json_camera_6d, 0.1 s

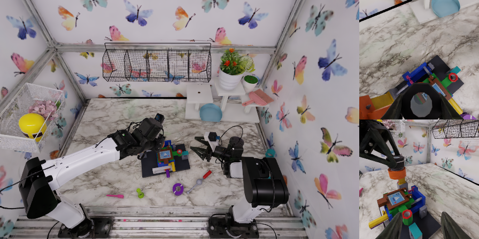R 74 112 830, -91 -29 30, 41 -70 58, 52. L -95 86 793, 26 -2 97, 90 38 -23, 46. Camera 881, 1 -63 -77
{"right": {"position": [0.074, 0.112, 0.830], "rotation": [-0.038, -0.654, -0.756, 0.414, -0.698, 0.584], "gripper": 0.052}, "left": {"position": [-0.095, 0.086, 0.793], "rotation": [0.359, -0.927, -0.110, 0.898, 0.375, -0.231], "gripper": 0.046}}

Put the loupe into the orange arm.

{"right": {"position": [0.074, 0.112, 0.830], "rotation": [-0.038, -0.654, -0.755, 0.414, -0.698, 0.584], "gripper": 0.052}, "left": {"position": [-0.085, 0.095, 0.786], "rotation": [0.578, -0.784, -0.226, 0.660, 0.612, -0.435], "gripper": 0.044}}
